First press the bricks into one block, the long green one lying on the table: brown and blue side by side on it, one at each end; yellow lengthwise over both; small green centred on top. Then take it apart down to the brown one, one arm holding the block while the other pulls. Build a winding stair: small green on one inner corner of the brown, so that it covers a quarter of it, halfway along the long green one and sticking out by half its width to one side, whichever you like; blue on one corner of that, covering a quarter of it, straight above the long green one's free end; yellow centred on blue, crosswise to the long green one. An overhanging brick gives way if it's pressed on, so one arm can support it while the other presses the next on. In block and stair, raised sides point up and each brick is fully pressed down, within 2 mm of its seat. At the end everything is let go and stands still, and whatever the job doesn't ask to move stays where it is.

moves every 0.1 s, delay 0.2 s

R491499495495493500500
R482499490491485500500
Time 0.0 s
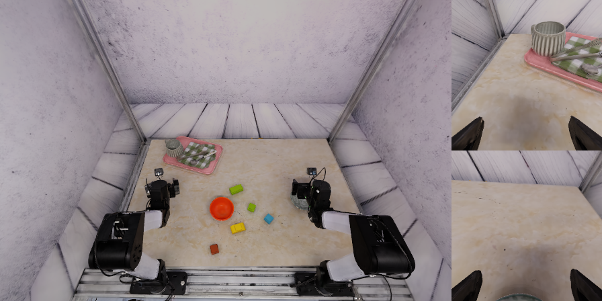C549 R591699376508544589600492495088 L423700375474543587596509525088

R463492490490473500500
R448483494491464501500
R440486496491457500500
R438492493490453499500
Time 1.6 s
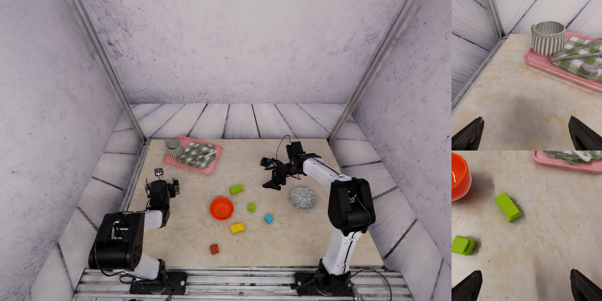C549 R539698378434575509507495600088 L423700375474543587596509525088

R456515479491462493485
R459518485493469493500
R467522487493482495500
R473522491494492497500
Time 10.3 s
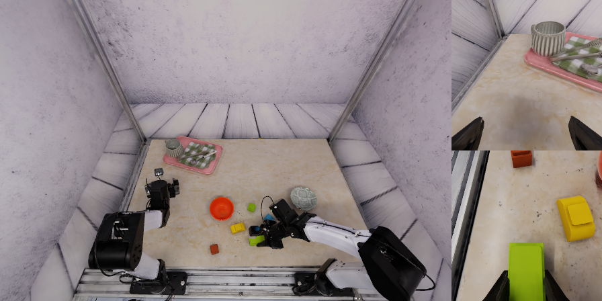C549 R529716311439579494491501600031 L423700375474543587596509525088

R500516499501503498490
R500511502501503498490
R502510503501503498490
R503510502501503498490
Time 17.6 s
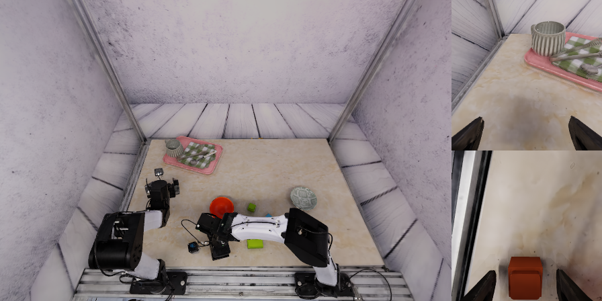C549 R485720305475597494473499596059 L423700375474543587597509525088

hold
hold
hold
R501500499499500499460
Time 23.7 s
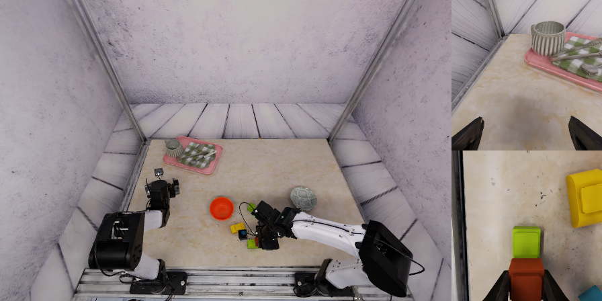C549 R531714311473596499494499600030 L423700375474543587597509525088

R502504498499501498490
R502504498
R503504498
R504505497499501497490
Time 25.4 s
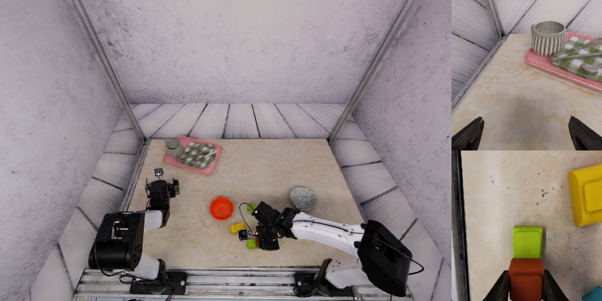C549 R531714310474597499495500600030 L423700375474543587597509525088

R532524481492500480490
R536526479491500483490
R540528477491500488490
R540528477491500486490
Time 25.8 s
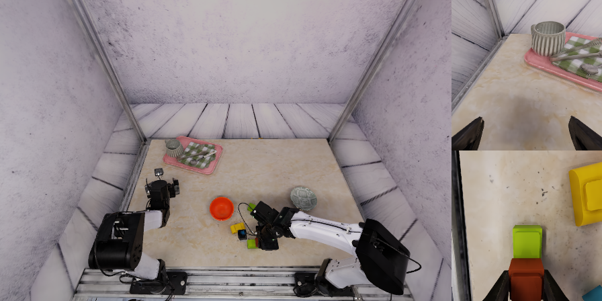C549 R531715310477597498496501600030 L423700375474543587597509525088

R538526478492500482490
R530522482493499483490
R523517486495499487490
R519515490496499490490
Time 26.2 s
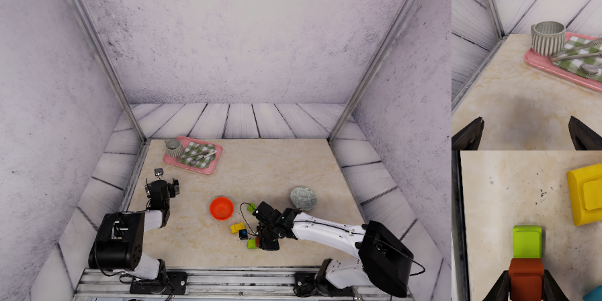C549 R531715310474596498496501600030 L423700375474543587597509525088

R514514492497499493490
R514513492497499493490
R506508497499499497490
R498502502501499501490
R498502502
R499503501
R500503501
R500503501
R500503501
R500503501
R500503501
R500503501
R500503500
R500503501
R500503501
R500503501
R500503501
R502501499501499499490
R504498497500499498490
R504491500
R505484502
R503484506501499500490
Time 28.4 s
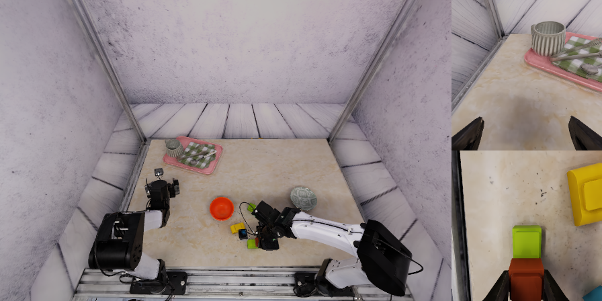C549 R531714310474597498496501600030 L423700375474543587597509525088

R500486508503499502490
R499491505503499502490
R498494502503498502490
R497496501502498501490
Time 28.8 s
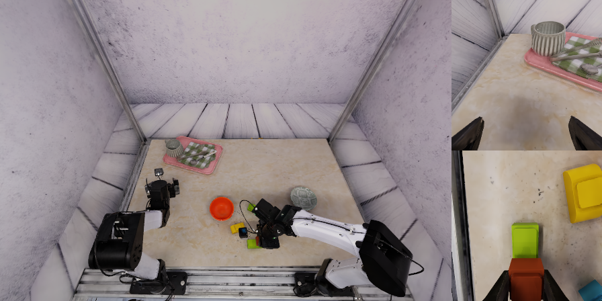C549 R532712311475597498497501600030 L423700375474543587597509525088

R497498501
R498499500
R499500500
hold
R500501499
R500502499
R501502498
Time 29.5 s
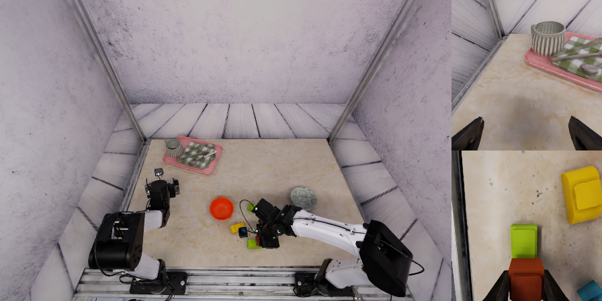C549 R531712311474597498497501600030 L423700375474543587597509525088

R502502498
R502502498
R502502498
R502502498
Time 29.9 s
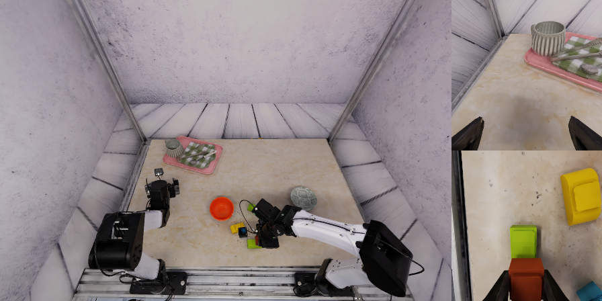C549 R531712311474597499496500600030 L423700375474543587597509525088

R501501498
hold
hold
hold
hold
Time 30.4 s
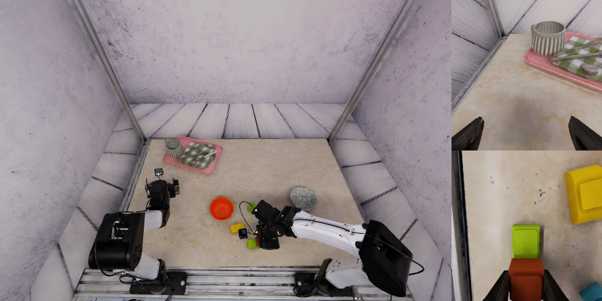C549 R531713311475597498496500600030 L423700375474543587597509525088

R499501500
R498502500
R498503500
R499502500
R500502500
R500502499
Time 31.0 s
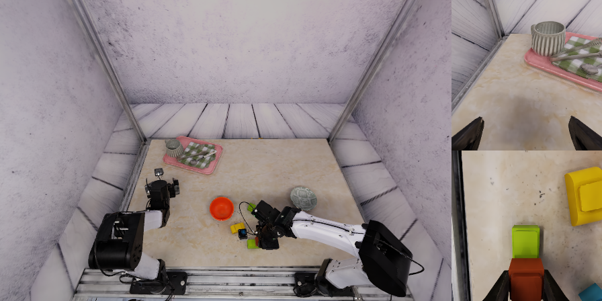C549 R531713311474597499495500600030 L423700375474543587597509525088

R500503499
R500503500
R501503500
R501503499
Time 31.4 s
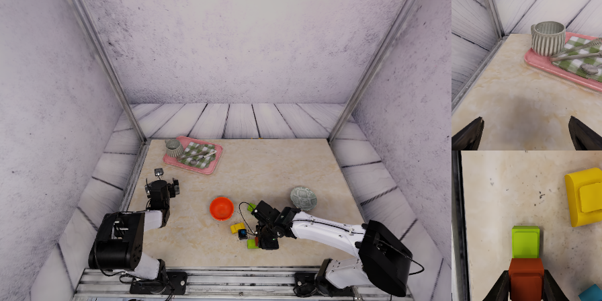C549 R531714311474597499495499600030 L423700375474543587597509525088

R502504499
R503505499
R503505499499501498490
R503504499
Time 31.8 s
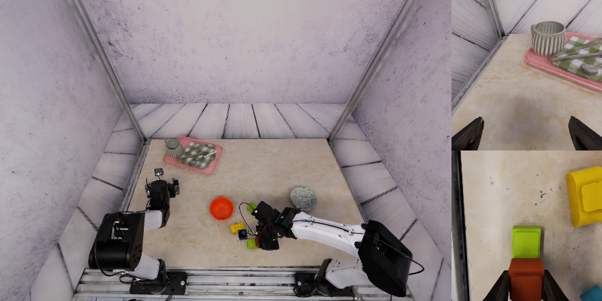C549 R531714310474597499495499600030 L423700375474543587597509525088

R502503499
R503503499
R501501500
R499500501500501500490
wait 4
R505504497498501497490
R511509494496501494490
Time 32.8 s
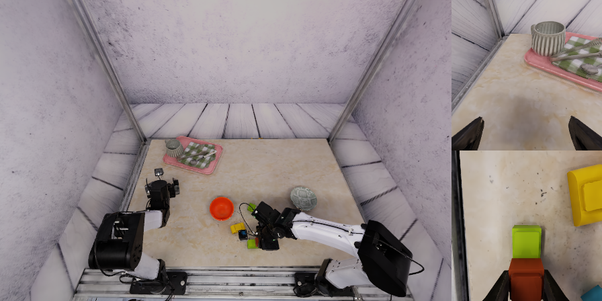C549 R531714311474597499495499600030 L423700375474543587597509525088

R522515488494501489490
R533522483492501484490
R532523482492500482490
R531524480491499480490
R535526478490500484490
R538524477489501489490
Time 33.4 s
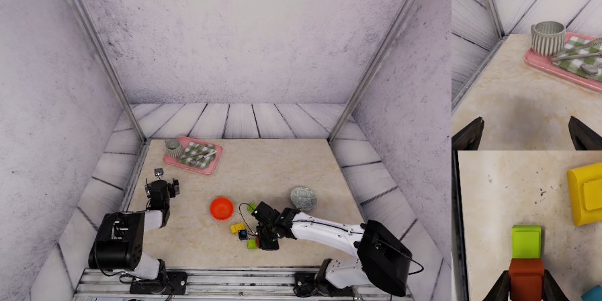C549 R532716310477597499495500600031 L423700375474543587597509525088

R538523477490501487490
R537522478490501482490
R528518482491499484490
R521514487493500488490
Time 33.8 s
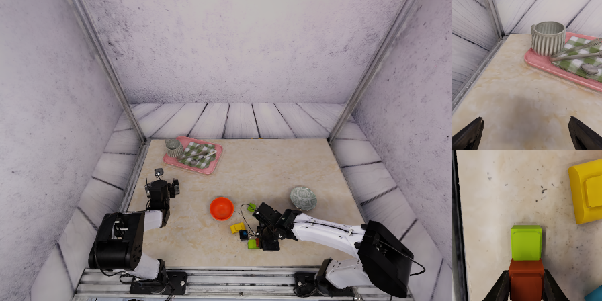C549 R532716310474596500496499600031 L423700375474543587597509525088

R516512489495500491490
R512509492496499494490
R511509492496499494490
R503503497498499498490
R496498502500499502490
R496498502
R497498501
R497499501
R497499501
R497499501
R497499501
R497499501
R497499501
R497499501
R497499500
R498499500
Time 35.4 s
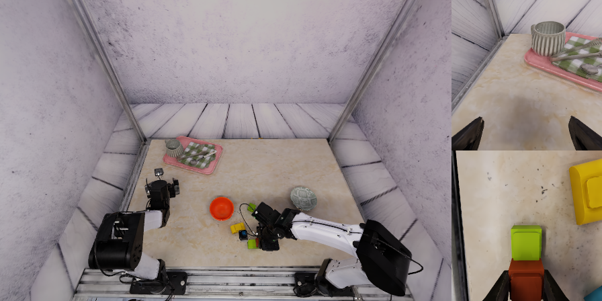C549 R532716310474597499496500600030 L423700375474543587597509525088

hold
hold
hold
hold
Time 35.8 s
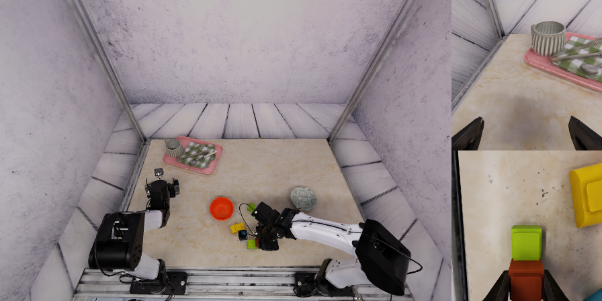C549 R531715310474596499495500600030 L423700375474543587597509525088

hold
R501500500500500499530
R501500500500500499530
R501500500500500499526
R502501499
R502501499
